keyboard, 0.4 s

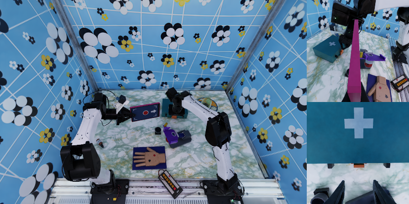R 151 788 543, 4 97 25, 100 -1 -10, 44. L -111 621 424, 93 33 19, 27 -21 -94, 9. Camera 883, 0 77 64, 100 0 0

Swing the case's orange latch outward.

L> d2 f2 s31 k16 q4 l1 x9
